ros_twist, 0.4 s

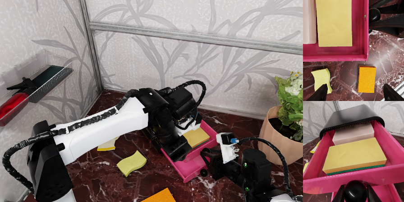R 337 -52 149, 63 71 -32, 69 -70 -20, 30. L 280 59 216, 24 -24 -94, -69 -72 1, 76. Camera -110 29 760, 72 20 -66, 27 -96 0

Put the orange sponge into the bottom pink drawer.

right_twist: {linear: {x: 0.080, y: 0.083, z: 0.002}, angular: {x: 0.00, y: 0.00, z: 0.00}}
right_gripper: {position: 0.000}
left_twist: {linear: {x: -0.101, y: 0.049, z: -0.034}, angular: {x: 0.00, y: 0.00, z: 0.00}}
left_gripper: {position: 0.077}
